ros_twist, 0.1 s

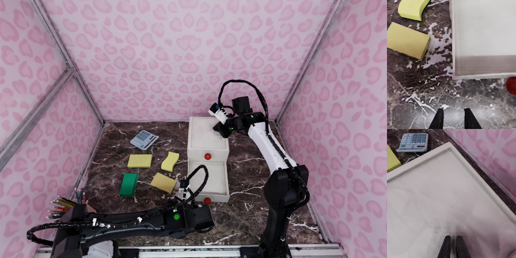R 487 -127 238, 45 54 -71, 79 -61 3, 8. L 159 16 150, 59 -4 -81, -7 -100 0, 23. Camera -78 -12 896, 65 -1 -76, -1 -100 0

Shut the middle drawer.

right_twist: {linear: {x: 0.000, y: 0.000, z: 0.000}, angular: {x: 0.00, y: 0.00, z: 0.00}}
right_gripper: {position: 0.007}
left_twist: {linear: {x: 0.022, y: -0.126, z: -0.062}, angular: {x: -0.01, y: -0.29, z: -0.05}}
left_gripper: {position: 0.017}
